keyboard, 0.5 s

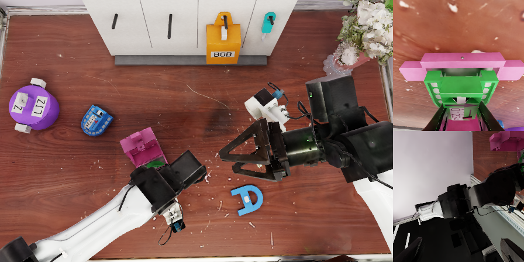R 69 546 85, -94 30 -15, 32 94 -13, 90. L -89 812 78, -12 96 25, -90 0 -43, 34. Camera 859, 1 97 24, 100 -1 0

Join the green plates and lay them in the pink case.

L> r2 z12
